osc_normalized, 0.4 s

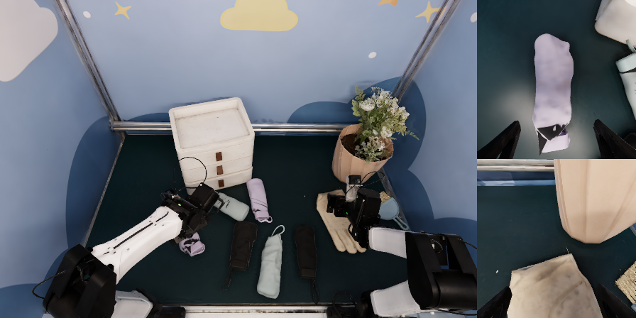R 376 -323 82, 84 -4 -53, -4 -100 1, 91. L 250 220 106, 35 22 -91, 59 -81 3, 80. Camera -116 64 885, 64 -1 -77, 0 -100 1

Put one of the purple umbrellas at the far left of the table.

[0.000, 0.000, 0.000, 0.000, 0.000, 0.000, -1.00, 0.000, 0.000, 0.000, -0.006, -0.005, 0.002, -0.76]
